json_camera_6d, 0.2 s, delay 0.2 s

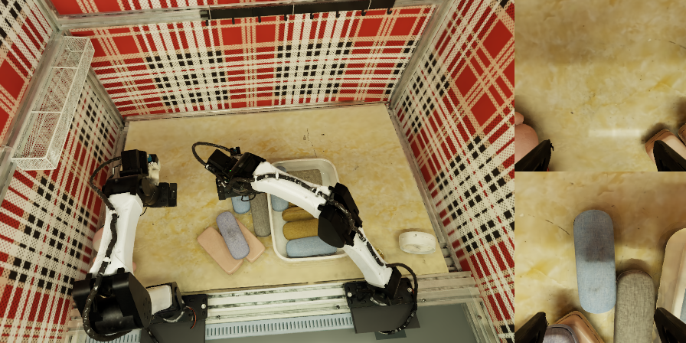R -54 53 964, -6 17 98, 98 -16 9, 92. L -296 78 899, -2 16 99, 100 -4 3, 88. Camera 977, -2 -51 -86
{"right": {"position": [-0.054, 0.053, 0.964], "rotation": [-0.172, -0.973, 0.157, 0.983, -0.159, 0.091], "gripper": 0.092}, "left": {"position": [-0.296, 0.078, 0.899], "rotation": [-0.043, -0.986, 0.161, 0.999, -0.039, 0.027], "gripper": 0.088}}

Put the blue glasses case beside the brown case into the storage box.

{"right": {"position": [-0.057, 0.060, 0.984], "rotation": [-0.179, -0.971, 0.160, 0.984, -0.172, 0.052], "gripper": 0.092}, "left": {"position": [-0.289, 0.071, 0.895], "rotation": [-0.029, -0.993, 0.118, 0.999, -0.031, -0.013], "gripper": 0.089}}
